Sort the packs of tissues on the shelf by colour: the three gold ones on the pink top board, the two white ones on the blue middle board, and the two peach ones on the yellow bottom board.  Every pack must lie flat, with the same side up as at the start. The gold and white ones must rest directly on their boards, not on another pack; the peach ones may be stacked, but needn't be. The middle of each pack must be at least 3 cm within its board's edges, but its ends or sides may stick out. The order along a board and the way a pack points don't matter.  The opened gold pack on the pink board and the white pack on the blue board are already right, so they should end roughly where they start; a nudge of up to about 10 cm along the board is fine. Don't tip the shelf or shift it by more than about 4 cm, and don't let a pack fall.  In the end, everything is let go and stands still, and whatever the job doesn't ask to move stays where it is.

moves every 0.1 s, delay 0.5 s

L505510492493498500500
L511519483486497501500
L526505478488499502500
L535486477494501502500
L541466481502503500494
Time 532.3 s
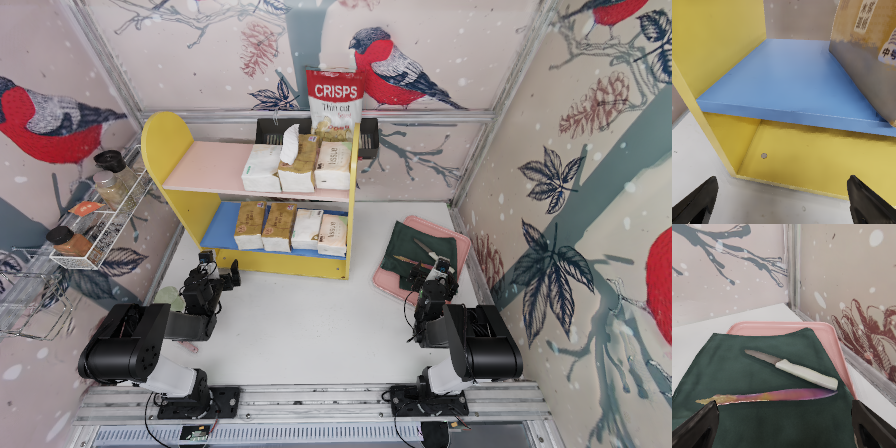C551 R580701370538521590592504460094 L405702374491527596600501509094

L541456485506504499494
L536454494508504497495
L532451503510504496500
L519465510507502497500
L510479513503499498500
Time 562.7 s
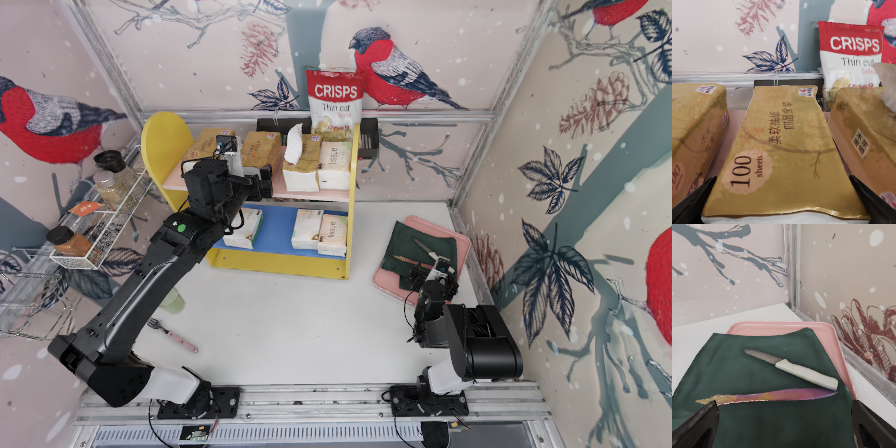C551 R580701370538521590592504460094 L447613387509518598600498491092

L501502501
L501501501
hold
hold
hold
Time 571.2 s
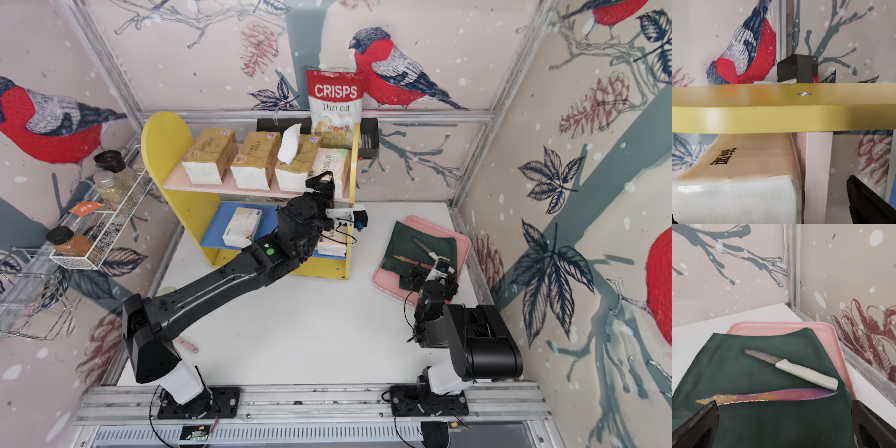C551 R580701370538521590592504460094 L494623379529506596499600494093

L499503486497498503500
L499502475498497501500
L497500465497497497500
L491498460496497492500
L483496470492493476500
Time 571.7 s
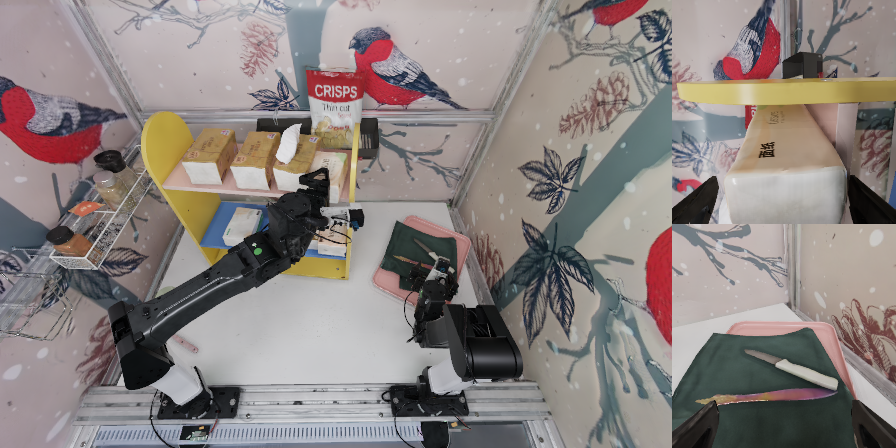C551 R580701370538521590592504460094 L492618376529508595497600492093

L479495480487489462500
L481499490482486449500
L485504494478485442500
L489502494477485437500
L491497495478485433500
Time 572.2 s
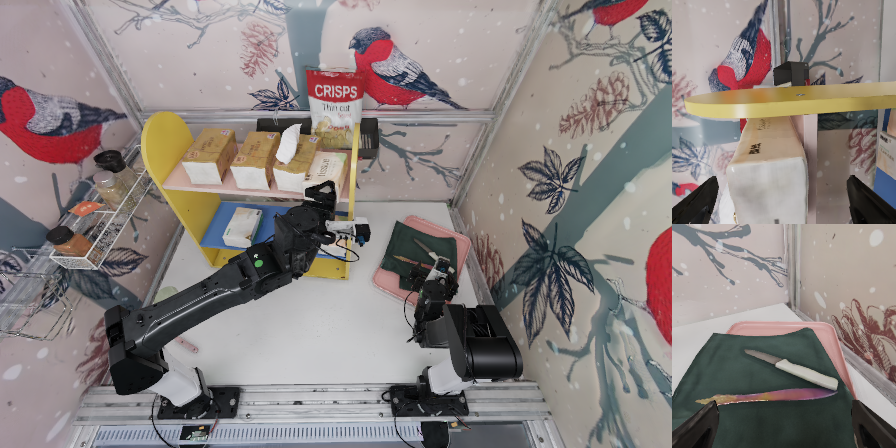C551 R580701370538521590592504460094 L495620366530512595497599488093

L494497496478485434500
L496502497478485436500
L498503497480487445500
L498503497483489454500
L498501497488492467500
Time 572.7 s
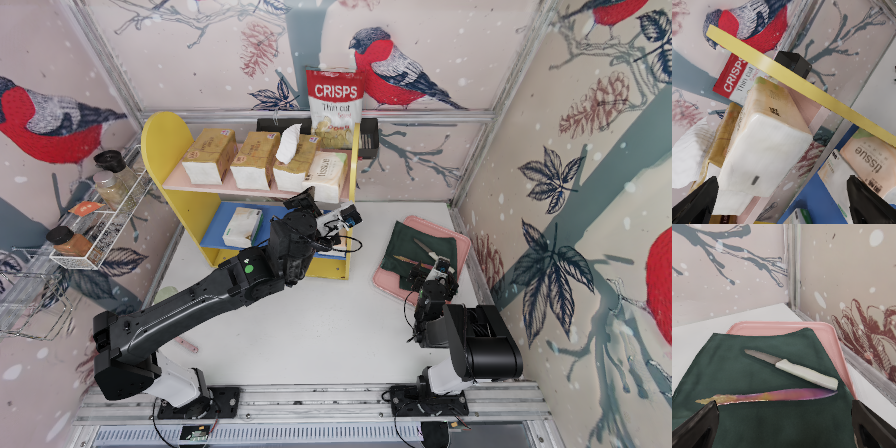C551 R580701370538521590592504460094 L491620363524516596555579473093

L498500498492494477500
L499501498495496487500
L499501498497498493500
L500501499498498497500
hold
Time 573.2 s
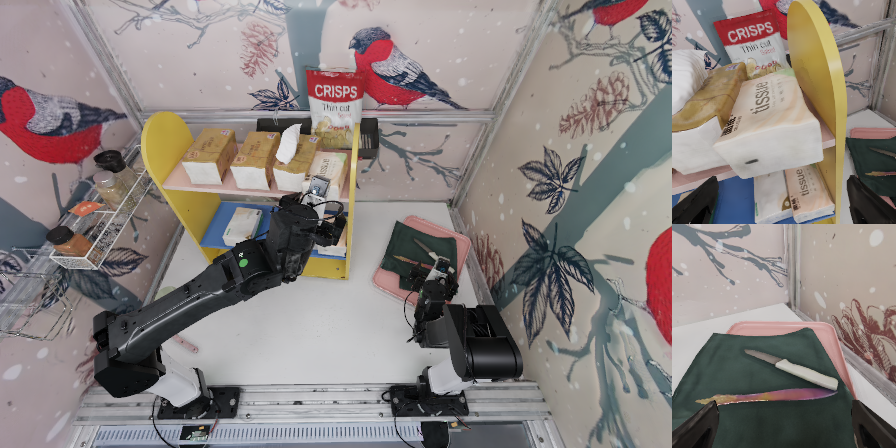C551 R580701370538521590592504460094 L490618362523521595595518473093

hold
hold
L499501498
hold
hold
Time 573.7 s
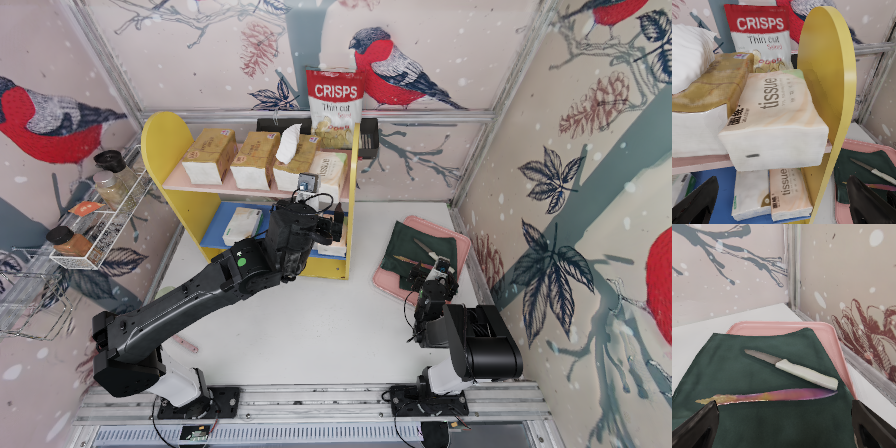C551 R580701370538521590592504460094 L490617362523521595597502476093

hold
hold
hold
hold
hold
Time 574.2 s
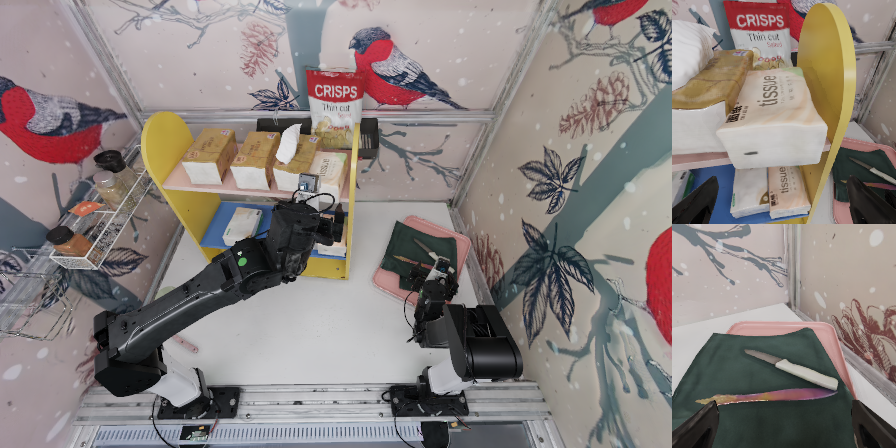C551 R580701370538521590592504460094 L490618362522523595597501477093

hold
L499496508500497500500
L497493516499494500500
L499494524499494500500
L500499528499496501500
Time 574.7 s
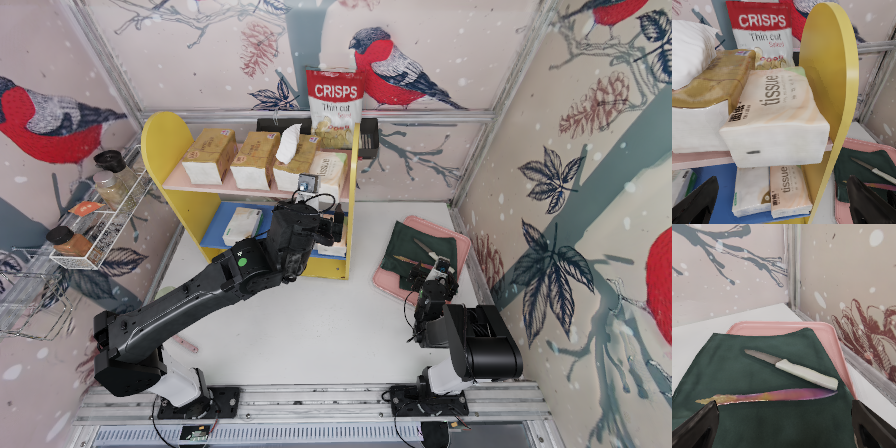C551 R580701370538521590592504460094 L490618362521523595597502478093

L500505528499497502500
L503506526
L505505519
L506502515
L504501508
L503501505
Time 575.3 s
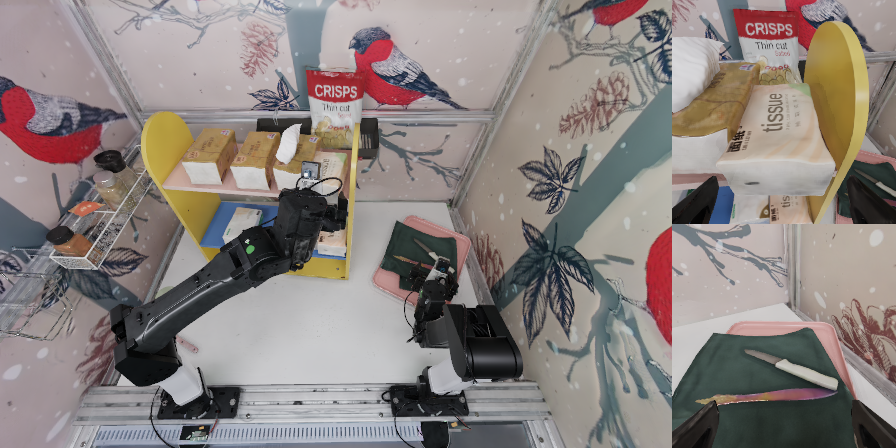C551 R580701370538521590592504460094 L491615368517521596599500483093

L501502503
L501503503
L501502503
L501503503
L500502503499501502460
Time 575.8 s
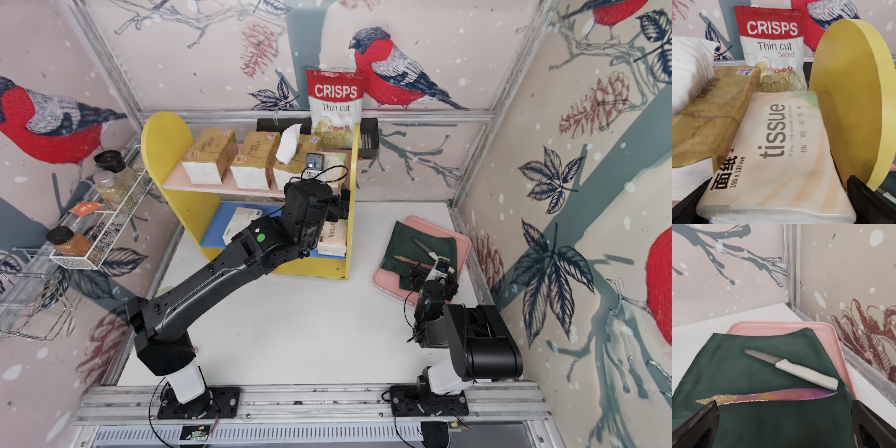C551 R580701370538521590592504460094 L492615374515522596599500485093

L501502502500501501460
L501502501500501501470
L501502500500500500476
L500502500500500500476
L500502500500500500476
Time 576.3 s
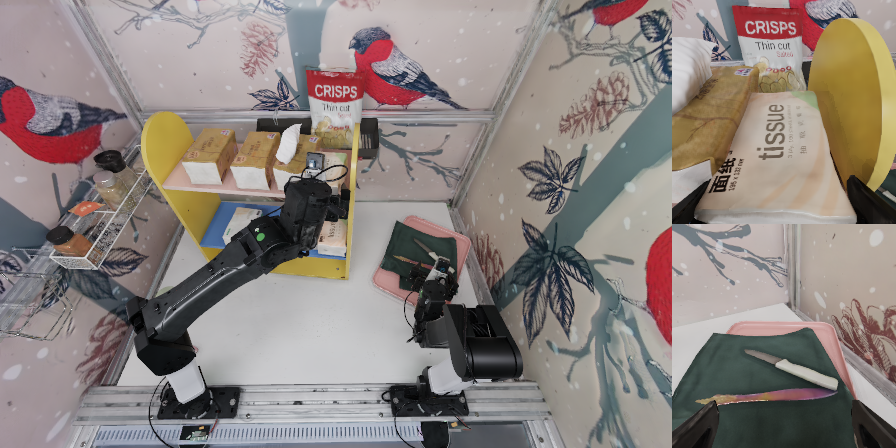C551 R580701370538521590592504460094 L492615375516522596599500484084

L500502500
hold
hold
L499502500
L499502499
L499502499
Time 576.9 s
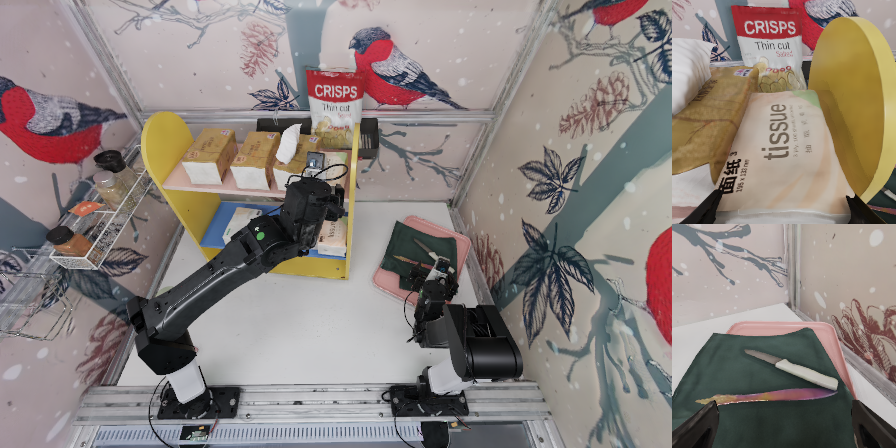C551 R580701370538521590592504460094 L492615375516522596599501483069

L499502499
L499502499
L499502499
L499502499
L499502499
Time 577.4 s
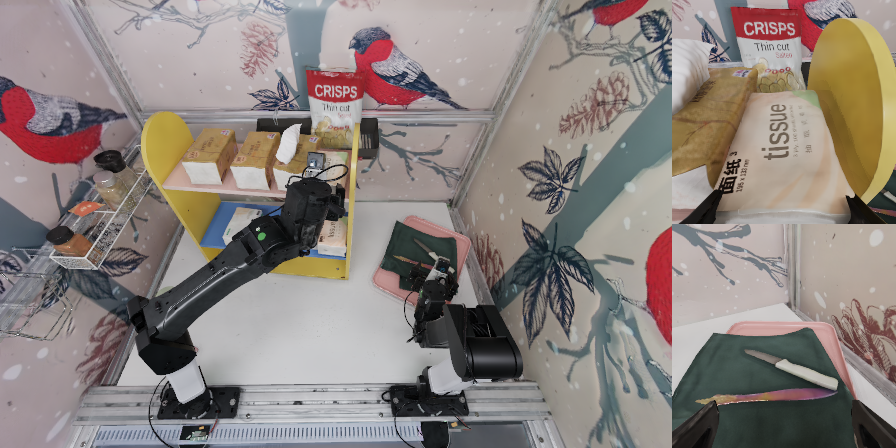C551 R580701370538521590592504460094 L492615375516522596599501483069

L499502499
L499502499
L499502499
L499502499
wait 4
L500501500499500501517
L500501500499500501517
L500501500499500501514
L501493501502500497500
L503489502504500495500
L503488502504500495500
L503493505504500495500
L503500507503500496500
